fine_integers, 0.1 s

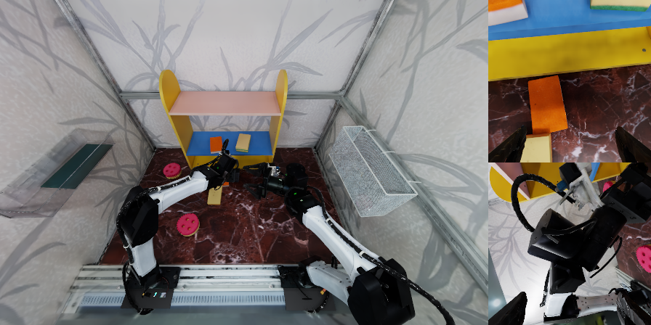R 293 -69 296, 37 92 -11, -26 -1 -97, 87. L 434 26 133, 68 -8 -73, -10 -99 1, 87. Camera -50 -59 799, 64 0 -77, 0 -100 0
29336,-6899,29559,-15971,5159,-1058,8681,43414,2566,13308,28746,-1386,11304,8683

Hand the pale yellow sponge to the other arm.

29331,-6889,29554,-15973,5159,-1057,8788,36044,7152,10620,29842,-427,8617,8776
